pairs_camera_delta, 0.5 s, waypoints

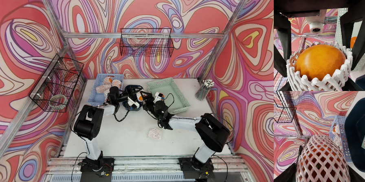R 35 36 834, -57 -61 55, 4 65 76, 78. L 20 11 857, 94 -26 22, -1 61 79, 70. Camera 885, 0 -63 -77

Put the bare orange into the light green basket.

R: position x=+0 y=+1 z=+2 rotation rx=-0.2 ry=+0.2 rz=-0.1 grip=-21 | L: position x=+0 y=-1 z=-1 rotation rx=+0.2 ry=+0.0 rz=+0.0 grip=-9
